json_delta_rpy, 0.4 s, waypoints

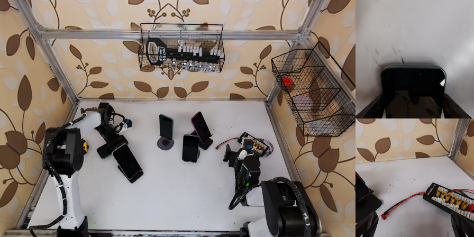R 356 -314 101, 97 -8 -23, -10 -99 -5, 93. L 432 260 15, 9 -15 -98, -78 -62 2, 70. Camera -121 -51 883, 63 1 -77, 1 -100 0

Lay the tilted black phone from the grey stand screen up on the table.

{"right": {"position": {"x": 0.0, "y": 0.0, "z": 0.1}}, "left": {"position": {"x": 0.5, "y": -0.2, "z": 0.0}, "rotation": {"roll": -0.1, "pitch": -0.1, "yaw": 0.0}, "grip": 1.00}}
